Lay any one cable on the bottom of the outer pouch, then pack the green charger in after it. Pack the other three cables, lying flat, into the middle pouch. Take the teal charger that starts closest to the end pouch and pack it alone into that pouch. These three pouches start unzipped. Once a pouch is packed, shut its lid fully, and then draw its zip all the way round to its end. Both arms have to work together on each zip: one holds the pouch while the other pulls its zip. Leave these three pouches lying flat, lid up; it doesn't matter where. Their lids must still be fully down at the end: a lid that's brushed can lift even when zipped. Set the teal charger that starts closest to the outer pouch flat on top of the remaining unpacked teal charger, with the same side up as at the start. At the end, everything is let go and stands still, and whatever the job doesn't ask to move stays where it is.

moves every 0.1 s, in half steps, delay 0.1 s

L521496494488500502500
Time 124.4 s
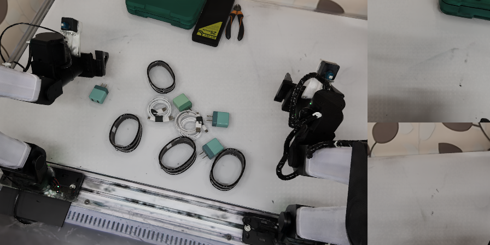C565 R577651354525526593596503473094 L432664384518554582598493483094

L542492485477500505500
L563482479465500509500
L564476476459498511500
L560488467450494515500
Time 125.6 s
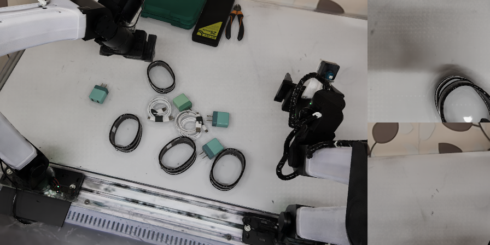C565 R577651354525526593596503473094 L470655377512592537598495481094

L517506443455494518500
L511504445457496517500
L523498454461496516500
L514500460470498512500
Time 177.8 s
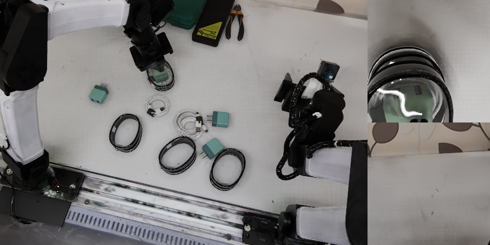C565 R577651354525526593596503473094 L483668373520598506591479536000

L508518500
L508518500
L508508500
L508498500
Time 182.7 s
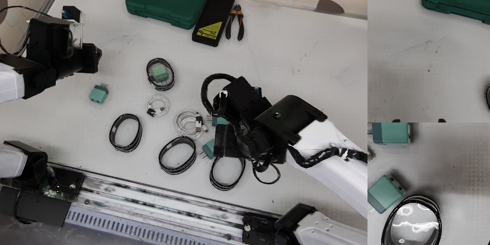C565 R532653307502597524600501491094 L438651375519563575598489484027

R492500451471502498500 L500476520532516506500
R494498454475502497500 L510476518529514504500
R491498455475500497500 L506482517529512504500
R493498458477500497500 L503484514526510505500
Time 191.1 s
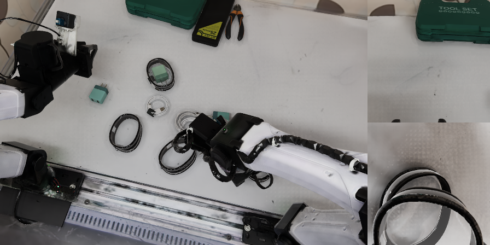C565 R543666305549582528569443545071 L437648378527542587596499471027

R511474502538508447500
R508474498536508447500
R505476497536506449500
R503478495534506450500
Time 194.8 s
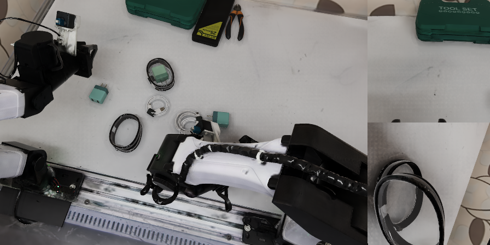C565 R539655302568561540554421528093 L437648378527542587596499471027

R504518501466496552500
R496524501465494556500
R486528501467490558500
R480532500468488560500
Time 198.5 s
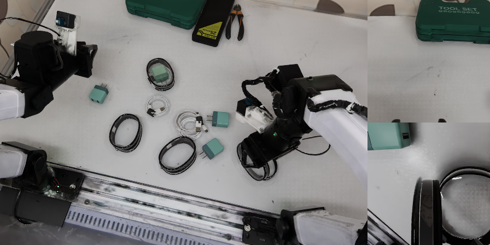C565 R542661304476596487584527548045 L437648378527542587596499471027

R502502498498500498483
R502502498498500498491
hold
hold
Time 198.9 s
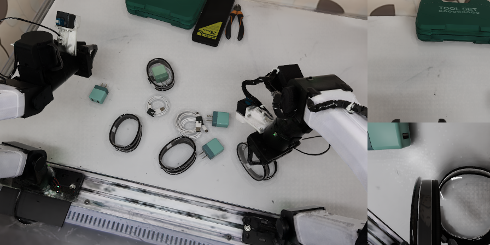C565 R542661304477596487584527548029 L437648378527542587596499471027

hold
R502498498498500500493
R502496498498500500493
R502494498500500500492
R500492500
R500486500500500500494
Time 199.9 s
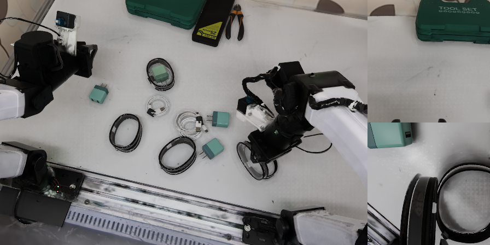C565 R542658304477596486584527548016 L437648378527542587596499471027

R494474501504528491490
R493482504505540487490
R489486506507544484490
R490492512507548484490
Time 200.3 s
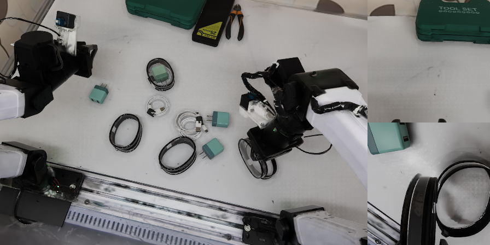C565 R541656304481598490591522535016 L437648378527542587596499471027

R492494518509552484490
R495496524511554483490
R494496528510554481490
R494496530510554481490
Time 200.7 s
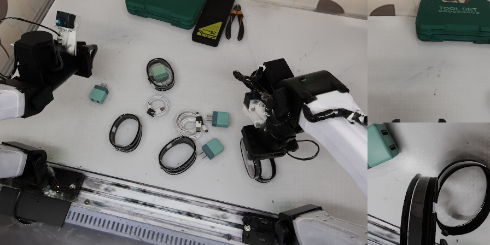C565 R539656304488599494598513514016 L437648378527542587596499471027

R495494534508554482490
R495496536508554482490
R497498535507554482490
R499498533507552482490
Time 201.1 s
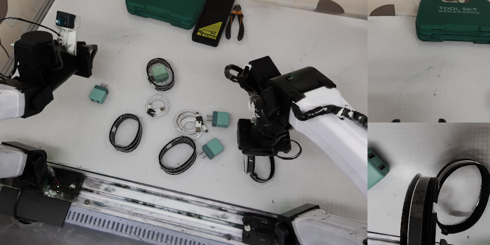C565 R538656306496600496599503490016 L437648378527542587596499471027

R499498533504552481490
R500498531502552481490
R504500528500552482490
R507500523498552480490
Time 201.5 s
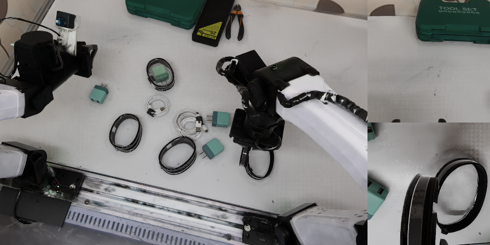C565 R538656311504600496594495466016 L437648378527542587596499471027

R508500521496552480490
R510498520496550480490
R512500518494550481490
R515498515492550479490
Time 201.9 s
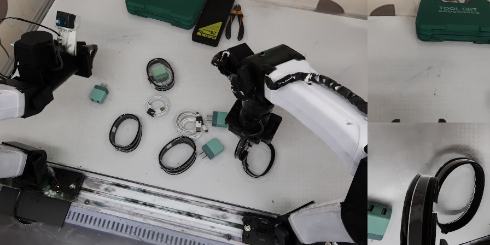C565 R537656314509599491584488447016 L437648378527542587596499471027

R517500515490550480490
R521500512488550480490
R525500511486550482490
R526500509484550483490
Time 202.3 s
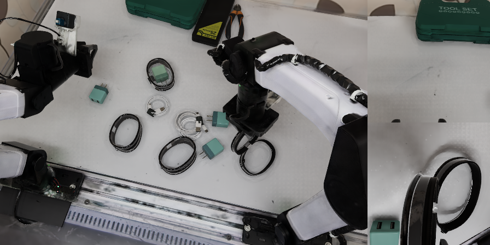C565 R538657318513598483566478428016 L437648378527542587596499471027

R526500507484548483490
R520506498487534486490
R514510491490522490490
R510514488492510493490
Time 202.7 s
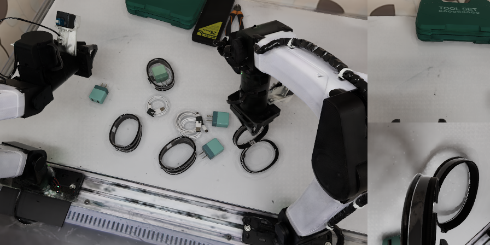C565 R540658320514596476550472418016 L437648378527542587596499471027

R508514488493506495490
R508520488493504495490
R508524488493502497490
R508526490495502497490
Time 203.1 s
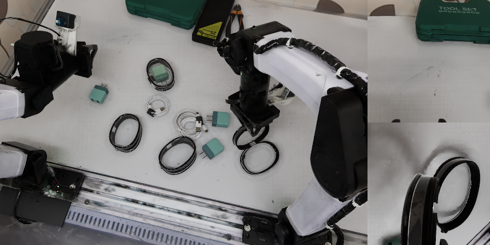C565 R541659320515596475548471418016 L437648378527542587596499471027

R507520492
R505516495
R505512495
R507512492
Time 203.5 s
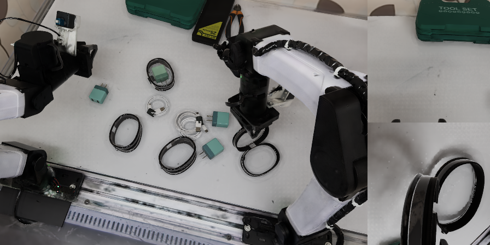C565 R541660320515596475548471417016 L437648378527542587596499471027

R507512492495502497490
R507512492495502497490
R507510494
R505506497
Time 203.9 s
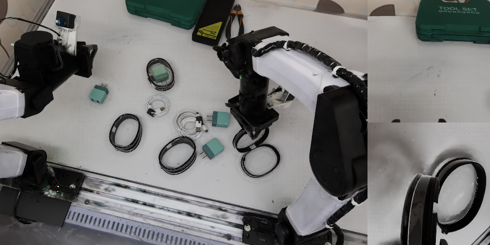C565 R541661319515595473548469418016 L437648378527542587596499471027

hold
hold
hold
R502500500500500500531
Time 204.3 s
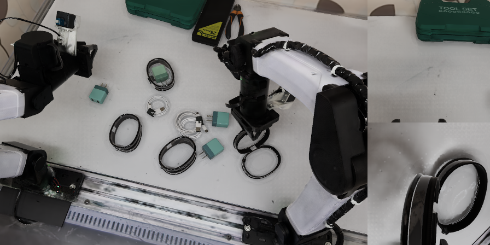C565 R541661319515595473547469418016 L437648378527542587596499471027

R502500500500500500531
R500500500500500500523
hold
hold
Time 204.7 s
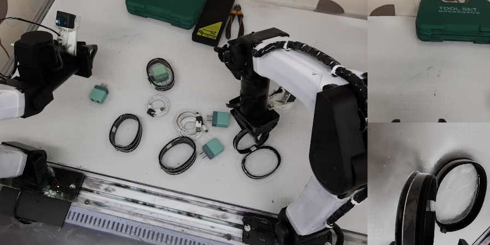C565 R541661319515595473547469417046 L437648378527542587596499471027

hold
R495476507
R492454512
R487432517
R487424515
R488442501494492499500
R489462488489484498500
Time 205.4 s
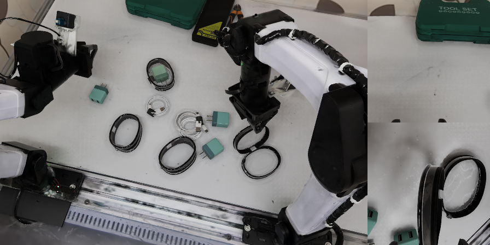C565 R540652324514596477547473416046 L437648378527542587596499471027

R488480480488468501500
R486486482490454502500
R487488488493446506500
R488488492495440507500
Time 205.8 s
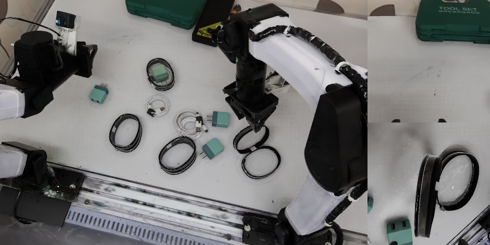C565 R537651322517595475559470426046 L437648378527542587596499471027

R490488492495438507516
R490488492495438507516
R488488492496438509509
R490490492498438509500
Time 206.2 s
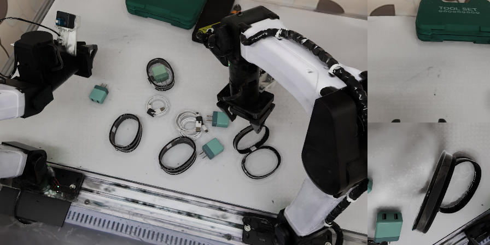C565 R536651321520595476576470443061 L437648378527542587596499471027

R490488492498438511500
R489488494500436510500
R485486499502436512500
R484486499503436514500
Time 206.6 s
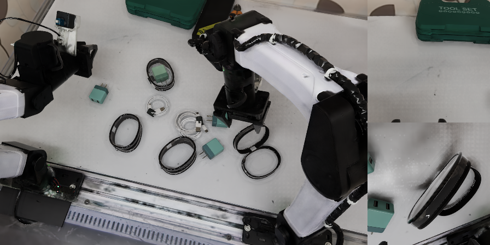C565 R534651319523595479591472470061 L437648378527542587596499471027

R484488499503438514500
R484488501503438514500
R484488501503436514500
R482488502503436514500
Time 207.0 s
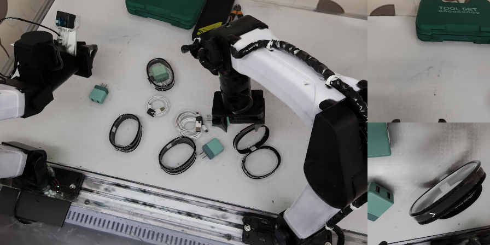C565 R533651319523596483597476497061 L437648378527542587596499471027

R482488502503436514500
R482488502503436514500
R482488502503436514500
R480488502503436514500
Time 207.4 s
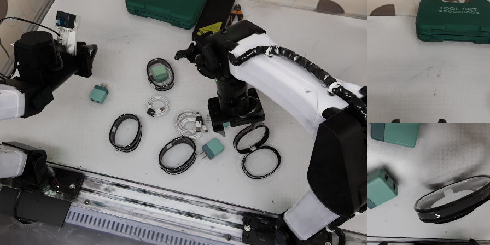C565 R531651318522597487595481525061 L437648378527542587596499471027

R480488500503436514500
R478488501503436514500
R478488501503436514500
R478488503503438516500
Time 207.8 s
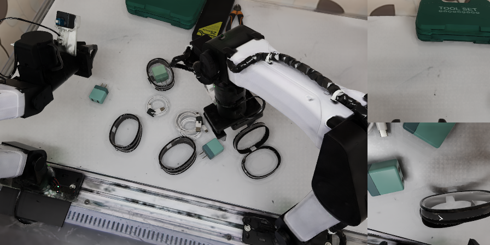C565 R529651317521597491585486550061 L437648378527542587596499471027

R478488503503438516500
R478488501501436516500
R475490499501436516500
R473492498501436516500
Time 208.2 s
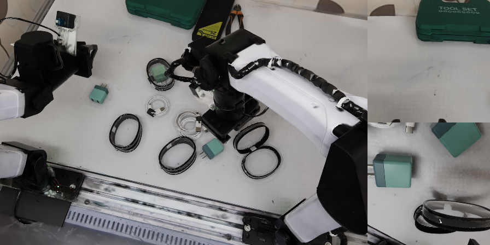C565 R528651317519598495569491572061 L437648378527542587596499471027

R471498498501436516500
R471502498500436518500
R469506498500436518500
R469508498500436520500
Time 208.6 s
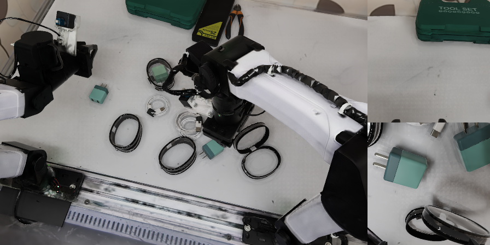C565 R527653316517599497547494588061 L437648378527542587596499471027

R465506499500436520500
R465506499501436522500
R463506500501438522500
R465504497500442520500
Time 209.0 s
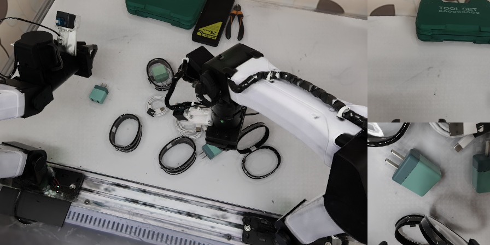C565 R525656316513599498522499598061 L437648378527542587596499471027

R467500499500450520500
R467500499500452520500
R467502497500452520500
R469500496502456518500
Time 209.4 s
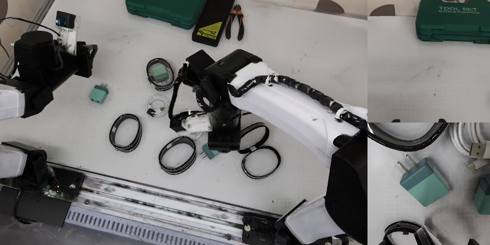C565 R524658315510600498501502600061 L437648378527542587596499471027

R471496498500450518500
R473490499500446520500
R475488499500456518500
R479488498501470516500
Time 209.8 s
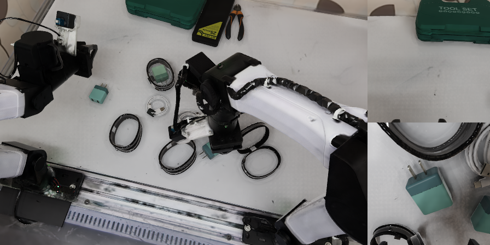C565 R522659315507600498480503598061 L437648378527542587596499471027

R479488498501482514500
R481488498503488514500
R483488495503492514500
R483488497503494514500
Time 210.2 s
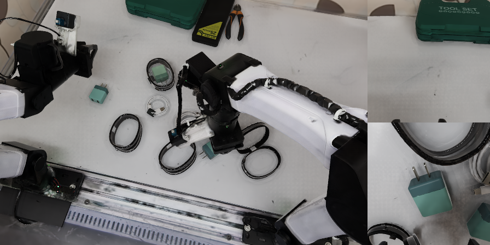C565 R522659315505600499474503597061 L437648378527542587596499471027

R485488497501494512500
R488494501500496508500
R492498500
R496498501
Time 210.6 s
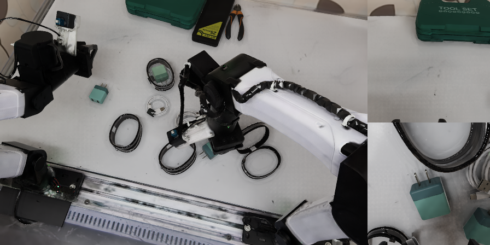C565 R520658315500600499471501596061 L437648378527542587596499471027

hold
hold
hold
R499512504502486498500
R499524504502470498500
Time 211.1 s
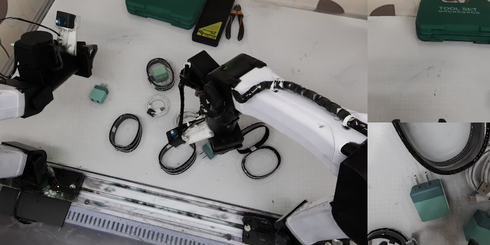C565 R519658315500600499471501596061 L437648378527542587596499471027

R499542506502458498500
R503556505499452496500
R503546504499464496500
R501546506499474496500
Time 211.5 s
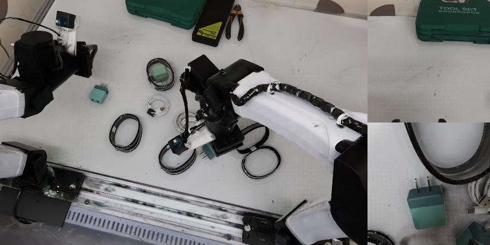C565 R519662315499600500455500589061 L437648378527542587596499471027

R501542504499482496500
R504544501497486496500
R506544499497490495500
R506536499497492496500
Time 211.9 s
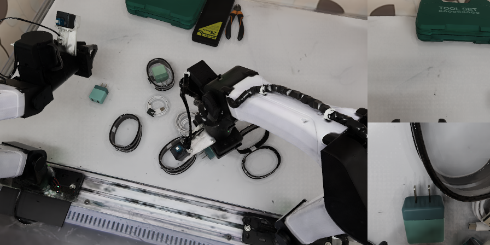C565 R519667316499600500446499584061 L437648378527542587596499471027

R504534499497494496500
R506532499497496496500
R505534497497498495500
R507534494497498495500
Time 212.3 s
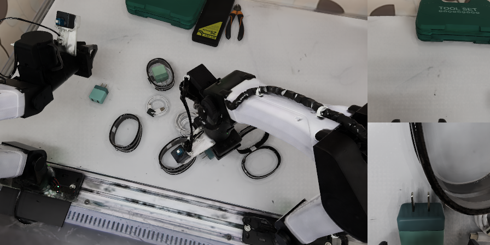C565 R518670316498600501444498583061 L437648378527542587596499471027

R507528494497500495500
R509522494497500495500
R507516496497500495500
R509516494495500495500
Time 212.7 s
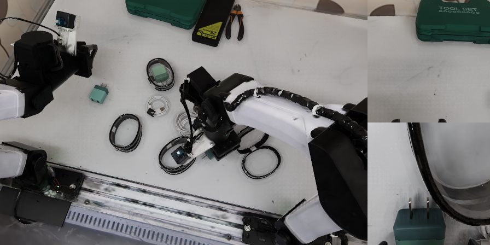C565 R518672317498600501444497583061 L437648378527542587596499471027

R509516494494500493500
R509516492494500493500
R509514492497500495500
R507508496
